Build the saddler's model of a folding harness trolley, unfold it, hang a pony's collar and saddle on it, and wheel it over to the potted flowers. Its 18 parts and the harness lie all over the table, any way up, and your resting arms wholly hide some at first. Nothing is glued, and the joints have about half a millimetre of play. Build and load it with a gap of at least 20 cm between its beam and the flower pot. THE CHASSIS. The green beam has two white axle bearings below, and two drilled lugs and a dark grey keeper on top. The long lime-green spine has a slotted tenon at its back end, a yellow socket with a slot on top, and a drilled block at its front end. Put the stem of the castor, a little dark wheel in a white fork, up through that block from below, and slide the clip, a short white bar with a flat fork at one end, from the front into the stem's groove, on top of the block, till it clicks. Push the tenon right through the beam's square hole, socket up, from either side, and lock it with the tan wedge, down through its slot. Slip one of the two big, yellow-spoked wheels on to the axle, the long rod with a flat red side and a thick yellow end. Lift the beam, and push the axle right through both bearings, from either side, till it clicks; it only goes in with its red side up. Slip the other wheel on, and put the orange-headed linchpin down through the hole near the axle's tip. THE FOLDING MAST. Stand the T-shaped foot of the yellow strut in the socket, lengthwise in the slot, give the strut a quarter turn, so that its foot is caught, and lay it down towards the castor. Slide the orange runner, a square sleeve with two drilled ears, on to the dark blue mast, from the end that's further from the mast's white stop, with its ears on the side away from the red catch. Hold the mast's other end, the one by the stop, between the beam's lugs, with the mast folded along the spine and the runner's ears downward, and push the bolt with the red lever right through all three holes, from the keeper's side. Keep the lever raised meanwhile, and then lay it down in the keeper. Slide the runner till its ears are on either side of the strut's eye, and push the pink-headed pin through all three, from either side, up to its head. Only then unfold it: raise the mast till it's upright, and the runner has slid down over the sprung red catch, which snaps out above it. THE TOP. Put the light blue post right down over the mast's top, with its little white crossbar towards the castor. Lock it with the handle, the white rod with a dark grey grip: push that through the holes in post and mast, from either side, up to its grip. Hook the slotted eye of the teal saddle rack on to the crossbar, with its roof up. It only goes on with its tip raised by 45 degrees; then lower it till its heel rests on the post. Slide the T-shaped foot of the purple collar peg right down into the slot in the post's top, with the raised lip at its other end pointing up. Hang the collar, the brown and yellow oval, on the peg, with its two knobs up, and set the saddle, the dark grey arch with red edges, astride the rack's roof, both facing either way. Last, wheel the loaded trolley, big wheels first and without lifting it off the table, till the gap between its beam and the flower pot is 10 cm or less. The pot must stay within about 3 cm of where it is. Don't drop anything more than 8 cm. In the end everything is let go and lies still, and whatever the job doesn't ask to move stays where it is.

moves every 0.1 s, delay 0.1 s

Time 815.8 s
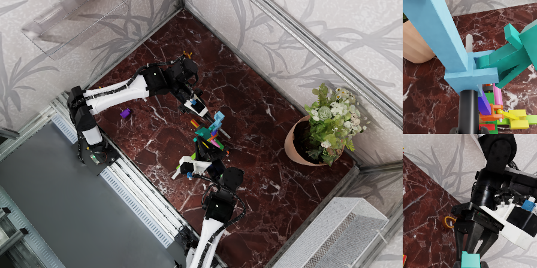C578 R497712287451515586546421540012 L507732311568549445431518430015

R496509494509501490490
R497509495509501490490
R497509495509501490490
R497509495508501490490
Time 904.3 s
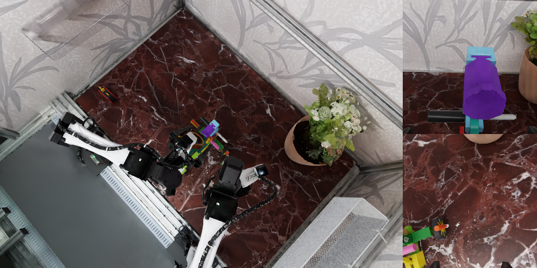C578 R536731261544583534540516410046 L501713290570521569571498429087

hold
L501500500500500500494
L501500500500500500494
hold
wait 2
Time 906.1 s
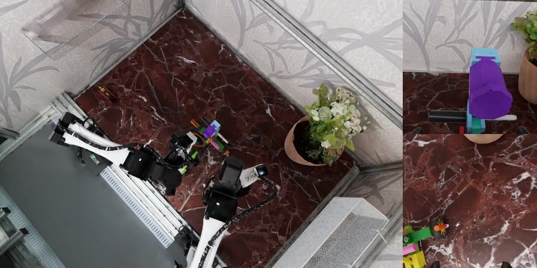C578 R536731261544583534540516410046 L501713290570521569571498429070

hold
L500501500500500500493
L500501500500500500493
hold
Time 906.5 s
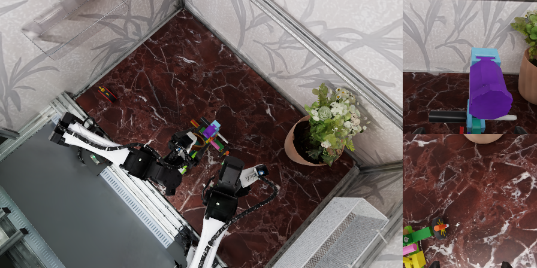C578 R536731261544583534540516410046 L501713290570521569571498429067

hold
hold
L500501500500500500460
hold
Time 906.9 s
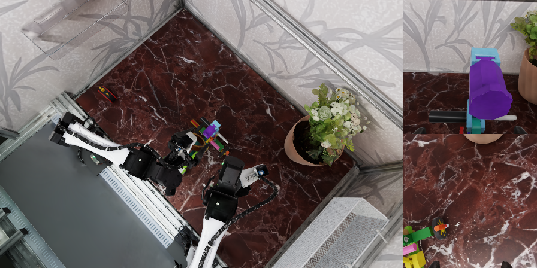C578 R536731261544583534540516410046 L501712290570520569571498429066

hold
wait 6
L500496499
L500491499
L498488499
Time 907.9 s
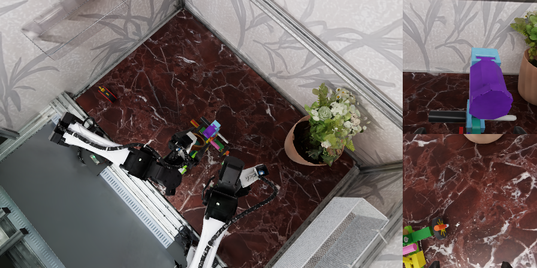C578 R536731261544583534540516410046 L501713290570520569571497429066

L498485498
R497495499500499503500 L496485496
R494491498500498506500 L493486495
R488490497500495512500 L491488495
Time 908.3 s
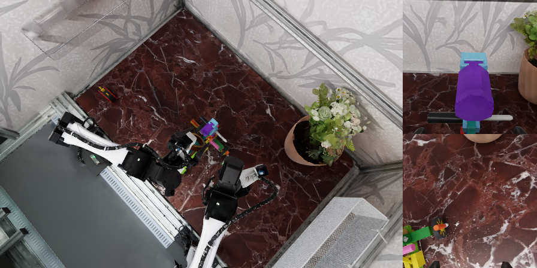C578 R536731260543584534540516410046 L500711290570521568570499429066

R485491498501492518500 L490487496
R480498498501490523500 L489484498499498497490
R475502499501487526500 L488482498499498496490
R471501500503486528500 L487482499499498496490
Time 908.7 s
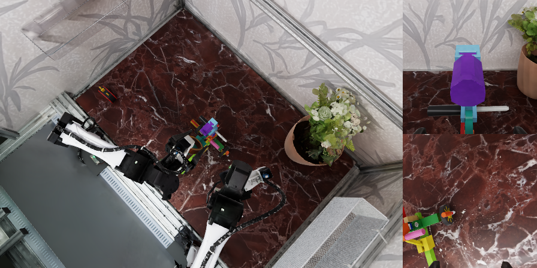C578 R533727258530588537540524412046 L498711287570522568569500428066

R470498502505486528500 L487482498499498497490
R469494503507487528500 L488483499499498497490
R469491504508487528500 L488484499500498497490
R470488504511487528500 L487485499500498498490
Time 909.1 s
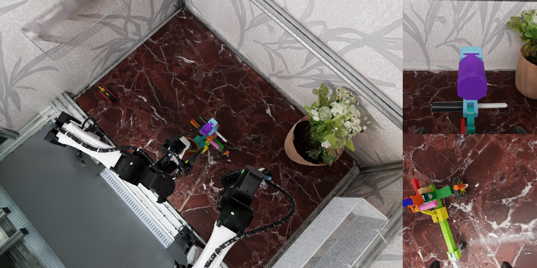C578 R528727257505591542540537416046 L496709286571522567569499428066

R471486505512488528500 L487485499500498498490
R472483505514489527500 L490486500500498498490
R473480507516490527500 L493487502500498497490
R476476507518491526500 L495488503500497497490
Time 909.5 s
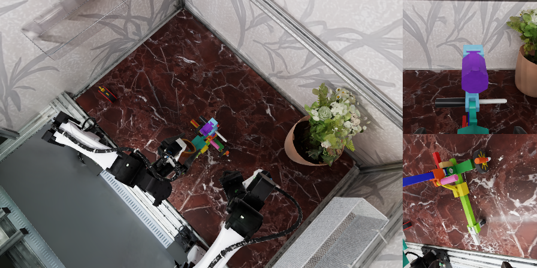C578 R523724256481584550534553423046 L493708284571522567569499428066

R478474507519491526500 L496488503500498497490
R481473508520492526500 L496488502500498497490
R483472508521493525500 L497488502500498497490
R486471507522495525500 L497489502
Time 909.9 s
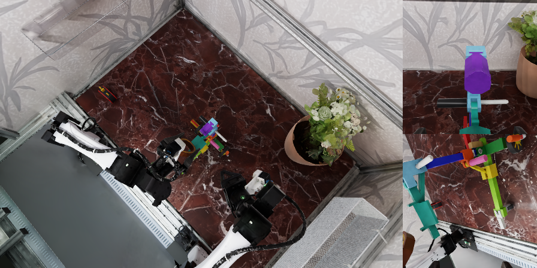C578 R519718257463570561524571433046 L493707285570521568570499428066

R488471506523496524500 L498492502
R492471505524497523500 L499497501
R494471504524497521500
R495473503521497517500
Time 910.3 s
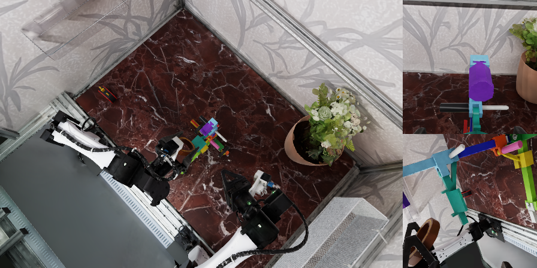C578 R519713258452550572509584447046 L492705285570520569571497429066

R497475503519498514500
R499478502518499513500
R501480501517500513500
R501480501516500512500
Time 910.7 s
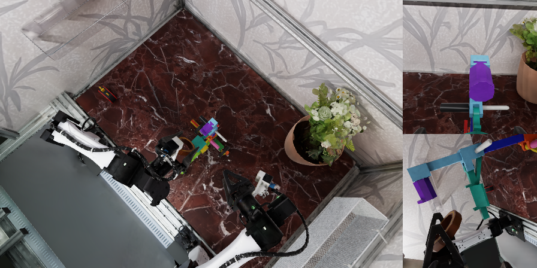C578 R519709258448535578499591459046 L492705285570520569571497430066

R502481501517500510500
R503483500517500509500
R502486500514500507500
R500486500512500505500
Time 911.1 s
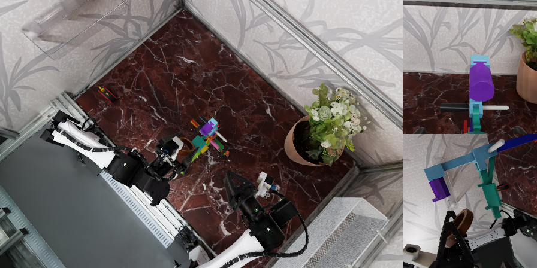C578 R521708258447523581491594467046 L492705285570520569571497430066

R498486501510499504500
R498487500508499504500
R498487500508499504500
R498487500507499503500
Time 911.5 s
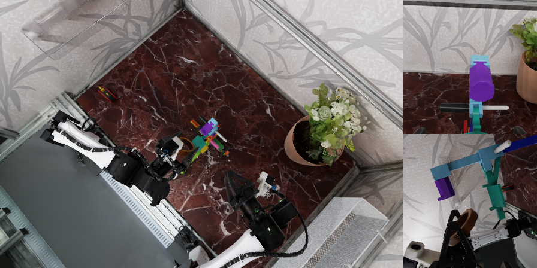C578 R521707258447520582490595471046 L492705285570520569571497430066

R499489500506500503500
R499492500504500503500
R500495500502500502500
R499497500
